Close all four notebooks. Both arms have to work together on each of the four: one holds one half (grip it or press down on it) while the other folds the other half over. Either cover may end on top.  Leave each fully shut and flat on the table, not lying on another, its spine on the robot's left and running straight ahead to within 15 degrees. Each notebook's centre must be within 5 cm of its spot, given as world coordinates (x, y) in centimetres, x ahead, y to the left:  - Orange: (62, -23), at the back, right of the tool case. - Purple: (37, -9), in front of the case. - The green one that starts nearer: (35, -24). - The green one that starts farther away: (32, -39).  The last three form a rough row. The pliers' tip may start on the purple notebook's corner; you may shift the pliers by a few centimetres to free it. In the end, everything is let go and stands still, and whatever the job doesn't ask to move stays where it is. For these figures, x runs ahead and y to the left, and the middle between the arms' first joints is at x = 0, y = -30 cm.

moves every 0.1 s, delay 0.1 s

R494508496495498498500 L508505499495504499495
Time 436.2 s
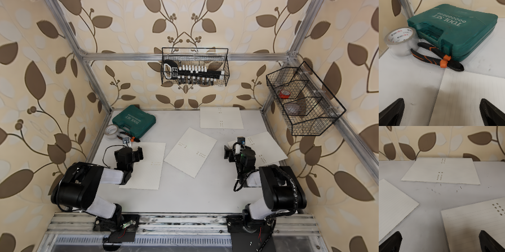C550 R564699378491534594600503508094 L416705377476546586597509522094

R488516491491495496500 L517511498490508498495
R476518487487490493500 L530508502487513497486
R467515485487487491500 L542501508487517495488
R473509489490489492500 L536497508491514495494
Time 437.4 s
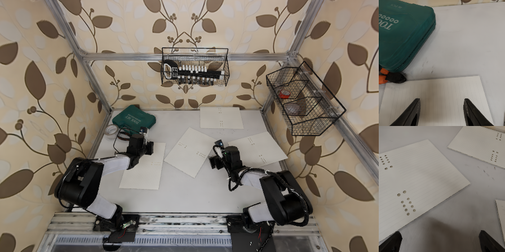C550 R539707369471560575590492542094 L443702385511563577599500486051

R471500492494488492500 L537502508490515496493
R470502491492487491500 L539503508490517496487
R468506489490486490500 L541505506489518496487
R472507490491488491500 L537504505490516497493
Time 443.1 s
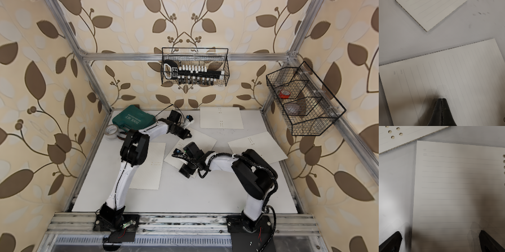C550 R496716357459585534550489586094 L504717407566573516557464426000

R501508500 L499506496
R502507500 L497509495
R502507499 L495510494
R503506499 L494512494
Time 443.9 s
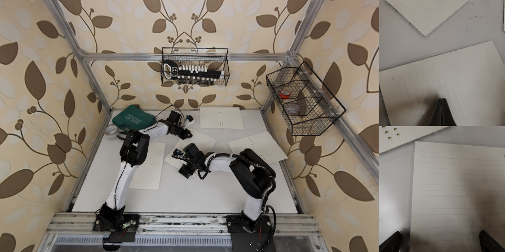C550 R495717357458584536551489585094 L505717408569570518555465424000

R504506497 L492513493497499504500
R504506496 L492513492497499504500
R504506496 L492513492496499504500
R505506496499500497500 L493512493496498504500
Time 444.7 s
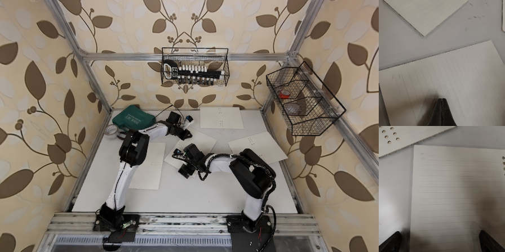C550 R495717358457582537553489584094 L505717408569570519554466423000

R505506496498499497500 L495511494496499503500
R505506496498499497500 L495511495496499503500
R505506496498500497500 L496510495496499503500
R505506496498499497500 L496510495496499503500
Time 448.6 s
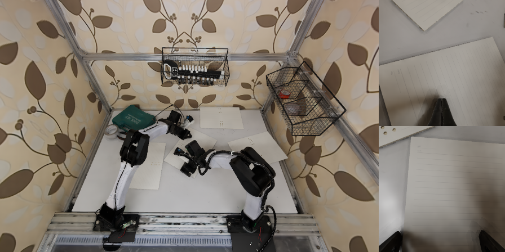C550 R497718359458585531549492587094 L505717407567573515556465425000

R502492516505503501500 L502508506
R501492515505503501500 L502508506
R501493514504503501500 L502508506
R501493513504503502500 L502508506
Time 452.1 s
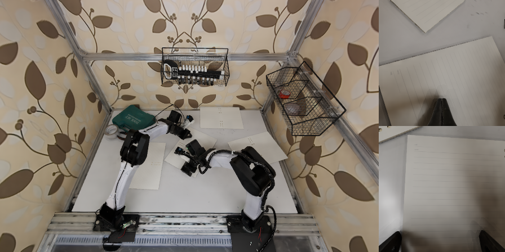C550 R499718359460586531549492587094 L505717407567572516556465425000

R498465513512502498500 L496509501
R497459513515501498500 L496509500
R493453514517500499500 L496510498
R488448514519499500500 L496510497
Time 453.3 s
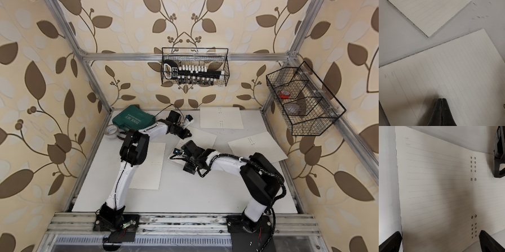C550 R505706361482583552539457582094 L504717409568571518555467423000

R481460516524501505480 L497510494497500501500
R480464515525501505468 L497510494497500501500
R480469510524500506479 L498509493496500501500
R477477501520497506468 L498509493496500501500
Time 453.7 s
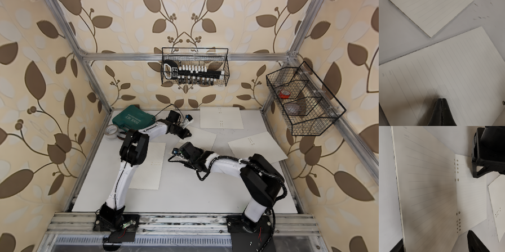C550 R506702365490574566537441572060 L504717410568571519555467423000

R472483494518494505479 L498509493496500501500
R471482495513494508489 L498510493496500501500
R472483496508494510500 L498509493496500501500
R473484496505494512500 L498509493496500501500
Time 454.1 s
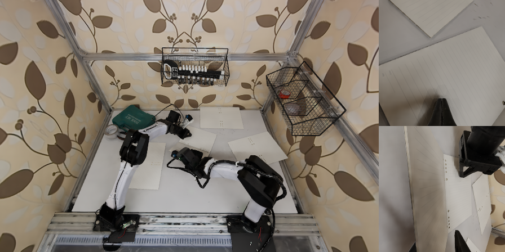C550 R507701366496564577532428562034 L504717410568571519555467423000

R473486495503493512500 L498510493496500501500
R472488493502493512500 L498510493496500501500
R472489492501492512500 L498509493496500501500
R475490493500493511500 L498509493496500501500
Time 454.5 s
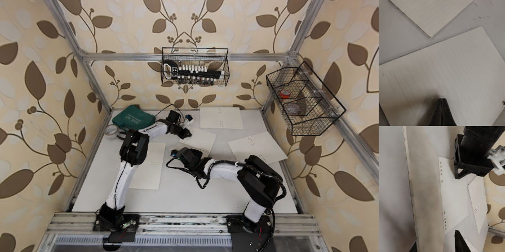C550 R505699366495561579533426559034 L504717410568571519555467423000

R481492494499494510500 L498509493496500501500
R488493496499496508500 L498510493496500501500
R492494498499498506500 L498509493496500501500
R494494499500499504500 L498509493496500501500
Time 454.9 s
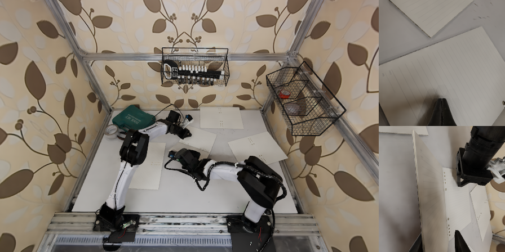C550 R501699365487561578534429561034 L504717410568571519555467423000

R496495500 L498510493496500501500
R499497501 L498509493496500501500
R500497501 L498509493496500501500
R501497501 L498509493496500501500
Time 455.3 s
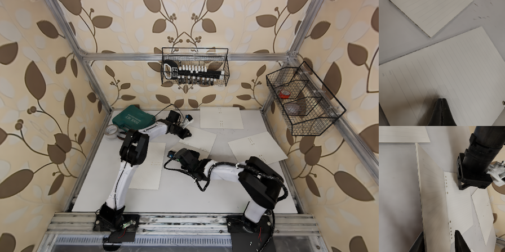C550 R500698364485561578536430562034 L504717410568571519555467423000

R501497501 L498509493496500501500
R501498501 L498509493496500501500
R501499501 L498509493496500501500
R501499501 L498509493496500501500
L498509493496500501500
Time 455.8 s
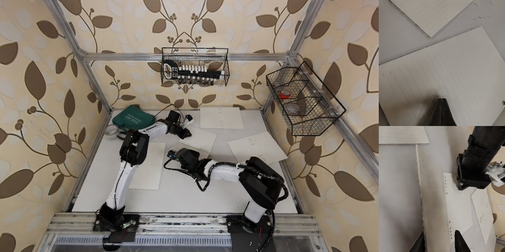C550 R499698365484561578536430562034 L504717410568571519555467423000

L498509493496500501500
L498509493496500501500
R502501500 L498509493496500501500
R502501500 L498509493496500501500
R503503503 L498510493496500501500
R504505505 L498510493496500501500
R505507506 L498509493496500501500
R505509507 L498509493496500501500
R505511508 L498509493496500501500
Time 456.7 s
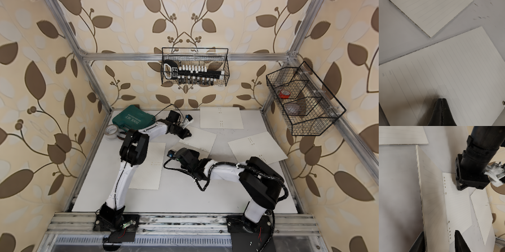C550 R499697365485560578536430561034 L504717410568571519555467423000

R506512508 L498509493496500501500
R505514506 L498509493496500501500
R503515503 L498509493496500501500
R503516501498498498500 L498509493496500501500
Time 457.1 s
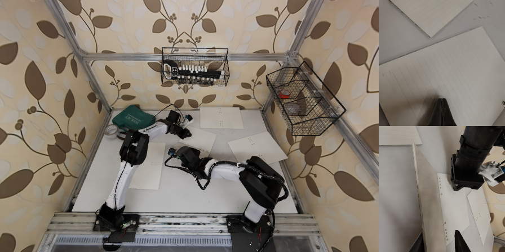C550 R500696367485559580538429559034 L504717410568571519555467423000

R502517500497498498500 L498509493496500501500
R502517500497498498500 L498509493496500501500
R502517499497498498500 L498509493496500501500
R503515499497499498500 L498509493496500501500
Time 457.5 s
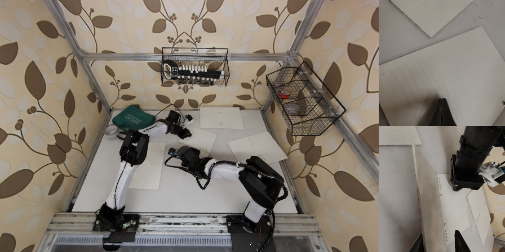C550 R500697368485559579537429560034 L504717410568571519555467423000

R502510498 L498509493496500501500
R500504500 L498509493496500501500
L498509493496500501500
L498510493496500501500
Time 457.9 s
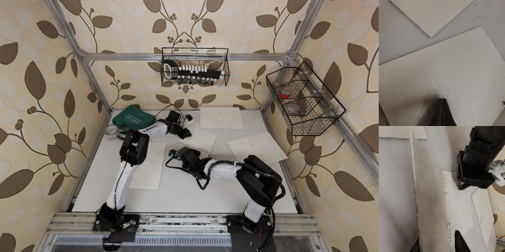C550 R501700367485561578536430562034 L504717410568571519555467423000

L498509493496500501500
L498510493496500501500
R501500500500500500467 L498509493496500501500
R501500500500500500467 L498509493496500501500
R501500500500500500487 L498509493496500501500
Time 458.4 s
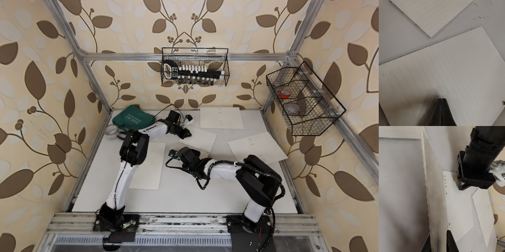C550 R501700367485560578534429562009 L504717410568571519555467423000

R501501499499502503500 L498510493496500501500
R501501499499503504500 L498509493496500501500
R501501499499503504500 L498509493496500501500
R501501499499503504498 L497506490494500502500
R501502498499502504498 L496503488492500503500
R501501499499502504498 L496492490492501503500
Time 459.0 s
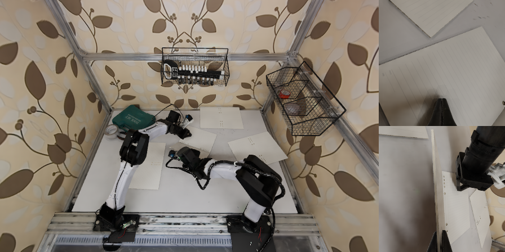C550 R501700368485560579532428561004 L504717409568571519555467424000

R501501499499503504498 L496481493493501502500
R501501499499502503498 L497475499497502499500
R501502498498502502498 L499470507503503496500
R497498499502498502498 L499469513506503493500
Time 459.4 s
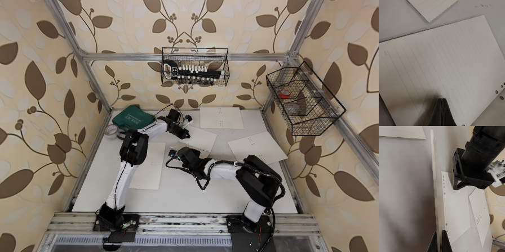C550 R501699368485559579534428560004 L501717406563577511558463427000

R493494501505495502498 L499469517509504491500
R490494497508489500498 L499469519510504491500
R486495493510484498498 L497470519510504491500
R483497484508478496498 L496471520510503492500
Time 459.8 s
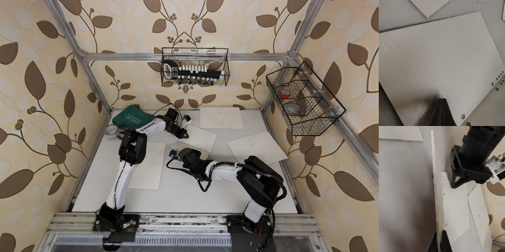C550 R501699367483556581535426558004 L499715405565576507555460427000

R481498477506474496498 L495471523511503491500
R479498473503474496498 L495469526513503491500
R478498472502474497498 L495468529515503491500
R477497474501477498498 L496467530516503491500
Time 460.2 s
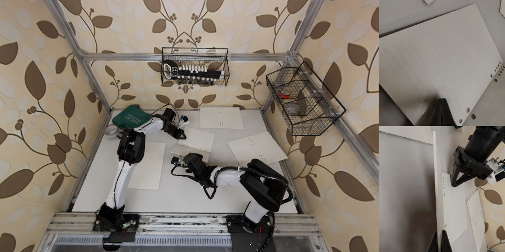C550 R502700363474553581525423558003 L495716403566575501553455428000

R475497475501478498498 L498466530517504490500
R475497478500481499498 L499465530517504490500
R475496480500482499498 L499464530517504489500
R475495483500484500498 L500463530517504489500
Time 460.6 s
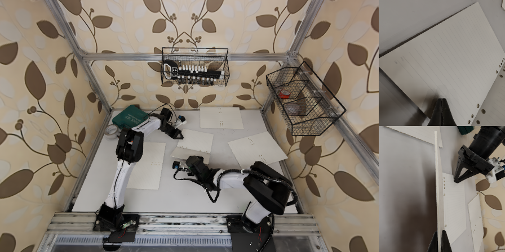C550 R503701359470553579519422559003 L491717403566575499551455427000

R476495485500485500498 L500462530517504489500
R476495486500485500499 L500461530517504489500
R476495486500485500499 L500460530518504489500
R477495486500486501499 L501460532519504488500
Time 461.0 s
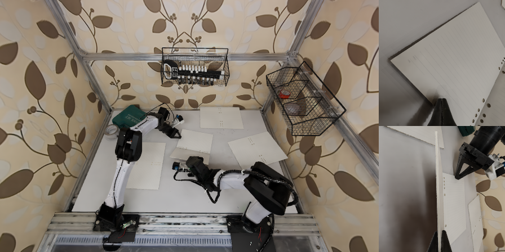C550 R502701359470553579517422559003 L487717405567574498549454426000

R478495488500487501499 L503461534520504488500
R481495491499488501499 L507468535521504488500
R485496493499490502499 L509474534521504488500
R487496495499492502499 L512480531520503489500
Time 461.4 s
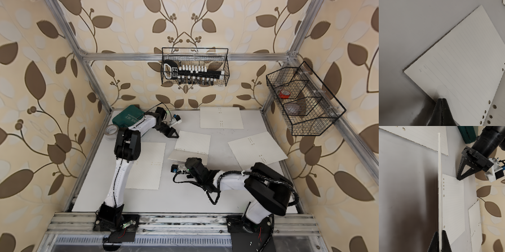C550 R500701357466553577513421560003 L484717406568573498547454425000

R488497496499493502499 L512487530519502490500
R490497497500495502499 L512489528518502491500
R492497497500496501499 L511493526517502492500
R493498498500496501499 L510496525517502494500
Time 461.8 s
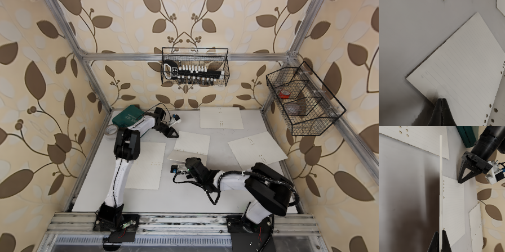C550 R499701356463553576512422561003 L484717407572570498544453424000

R494498498500497500499 L509498524516501495500
R495498499500497500499 L508501524516501497500
R495498499 L506504524515500498500
R496498499 L504506524515500499500
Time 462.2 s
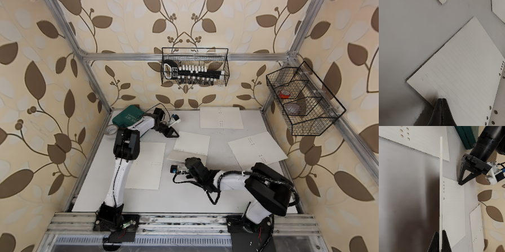C550 R498700356462553575513422561003 L484717407575567499542451423000

R496499499 L503508524515500499500
R497499499 L502510524515500500500
R498499499 L502509524515500501500
R498500499 L502510524515499501500
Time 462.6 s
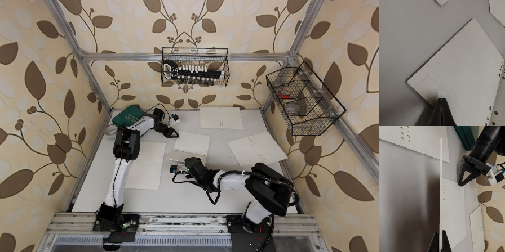C550 R497700356461553575512422562003 L484717407576565498541451423000

L503510524515499502500
L503509523515499502500
L502510524514499503500
L502510524514499503500
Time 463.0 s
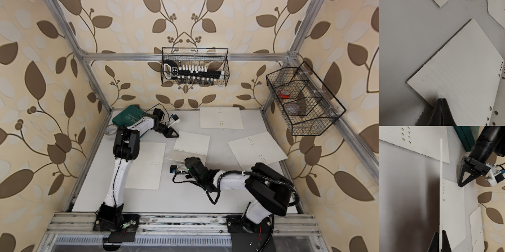C550 R497700356460553575512422562002 L484717407577564498540450423000

L502509524515499503500
L502509524514499503500
L502509524514499503500
L502509524514499503500
L502509524514499503500
L502510524514499503500
L502509524514499503500
R500500500 L500500500500500500500
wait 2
R502501501 L502501503
